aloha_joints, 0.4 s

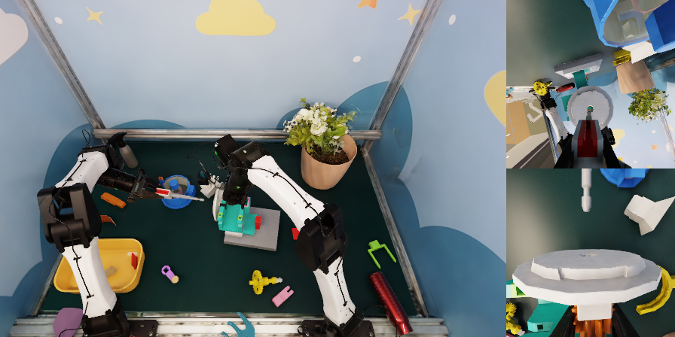R joints 40 120 122 -77 -6 -42, 349 -1 183, 14 24 -96, 98 -15 10, 35. L joints 12 125 104 -90 58 -48, 385 240 152, -2 -87 -50, 95 -18 27, 22. Camera -117 -63 898, 63 0 -77, 0 -100 0
[0.203, 2.186, 1.822, -1.568, 1.018, -0.837, 0.22, 0.696, 2.101, 2.136, -1.337, -0.099, -0.726, 0.36]

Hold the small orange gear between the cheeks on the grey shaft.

[0.203, 2.186, 1.822, -1.568, 1.018, -0.837, 0.00, 0.680, 2.135, 2.126, -1.345, -0.152, -0.728, 0.00]
